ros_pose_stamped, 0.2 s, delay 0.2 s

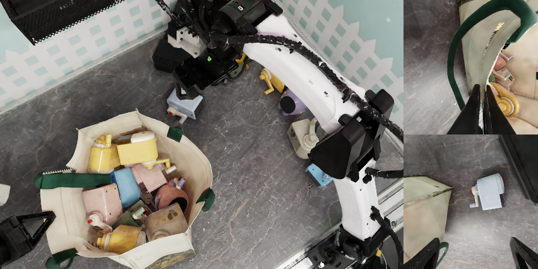R 462 -173 191, 19 31 -93, 21 -94 -27, 85. L 369 212 187, 22 -76 -62, -22 -65 72, 4. Camera 160 1 820, 29 -18 -94, -53 -85 0
right_pose: {position: {x: 0.4620, y: -0.1733, z: 0.1914}, orientation: {x: -0.978, y: -0.091, z: -0.109, w: 0.149}}
right_gripper: {position: 0.0851}
left_pose: {position: {x: 0.3692, y: 0.2117, z: 0.1873}, orientation: {x: 0.898, y: -0.053, z: 0.147, w: 0.412}}
left_gripper: {position: 0.0036}

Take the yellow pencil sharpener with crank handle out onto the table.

right_pose: {position: {x: 0.3753, y: -0.1182, z: 0.2711}, orientation: {x: -0.970, y: 0.045, z: -0.054, w: 0.234}}
right_gripper: {position: 0.0948}
left_pose: {position: {x: 0.3685, y: 0.2116, z: 0.1865}, orientation: {x: 0.898, y: -0.054, z: 0.146, w: 0.413}}
left_gripper: {position: 0.0000}
